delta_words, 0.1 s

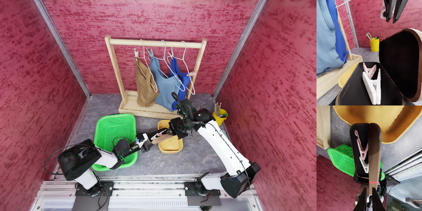R 79 639 345, -49 86 13, 38 35 -86, 11. L -13 733 359, 88 -2 48, 48 15 -86, 61. Camera 899, 2 77 64, 100 -3 0

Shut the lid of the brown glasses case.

R right 17 down 21 near 28 tipaway 6 cw 3 tipleft 3 close 1 L right 0 tipaway 0 close 12
